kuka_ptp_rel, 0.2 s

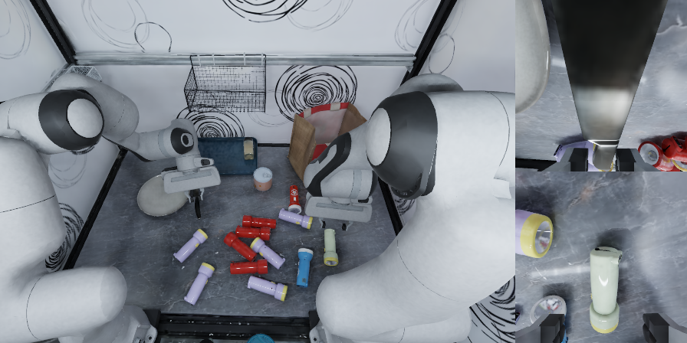R joints -3 5 0 -157 3 136 47, 296 -315 97, -44 6 -90, -13 -99 0, 57. L joints 12 39 -24 -115 -4 109 22, 420 159 67, -70 -16 -70, 22 -97 0, 19. Camera -112 -72 878, 63 1 -78, 1 -100 0

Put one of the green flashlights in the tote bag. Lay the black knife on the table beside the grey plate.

R: PTP_REL {A1 0.02, A2 0.64, A3 0.03, A4 0.04, A5 0.00, A6 0.39, A7 0.00}
R: GRIP(58.3)
L: PTP_REL {A1 -0.01, A2 0.30, A3 -0.02, A4 0.10, A5 0.13, A6 0.18, A7 -0.03}
L: GRIP(0.0)
